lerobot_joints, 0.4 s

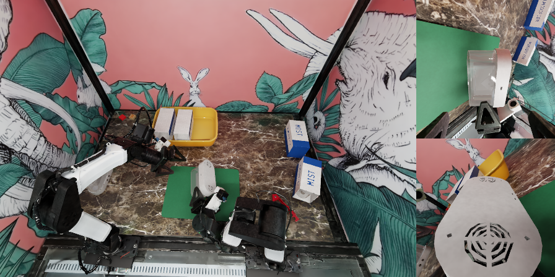R joints 77 106 21 64 60 62, 212 -23 86, 95 26 -19, 7 -74 -67, 61. L joints -17 87 61 -38 45 -42, 285 88 165, 7 -78 -63, 21 -60 77, 94. Camera -106 -73 878, 60 5 -80, 8 -100 0
{"right_j1.pos": 76.9, "right_j2.pos": 106.4, "right_j3.pos": 20.9, "right_j4.pos": 64.4, "right_j5.pos": 59.5, "right_j6.pos": 61.5, "right_grip.pos": 64, "left_j1.pos": -16.8, "left_j2.pos": 87.0, "left_j3.pos": 60.7, "left_j4.pos": -37.6, "left_j5.pos": 45.2, "left_j6.pos": -42.2, "left_grip.pos": 99}

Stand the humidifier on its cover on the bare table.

{"right_j1.pos": 74.4, "right_j2.pos": 104.3, "right_j3.pos": 22.1, "right_j4.pos": 74.5, "right_j5.pos": 57.5, "right_j6.pos": 77.1, "right_grip.pos": 21, "left_j1.pos": -10.7, "left_j2.pos": 88.0, "left_j3.pos": 55.4, "left_j4.pos": -20.0, "left_j5.pos": 61.7, "left_j6.pos": -43.7, "left_grip.pos": 100}
